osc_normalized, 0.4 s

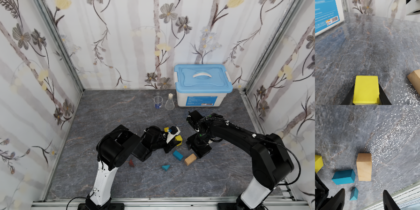R 242 -122 85, -11 14 -98, -82 -57 1, 55. L 337 -52 45, 34 -87 -36, -93 -37 1, 29. Camera -124 61 905, 63 0 -77, 0 -100 0

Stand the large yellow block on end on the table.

[0.026, -0.005, -0.213, 0.004, -0.007, 0.003, -0.16, 0.001, -0.001, 0.001, 0.002, 0.009, 0.000, -0.18]
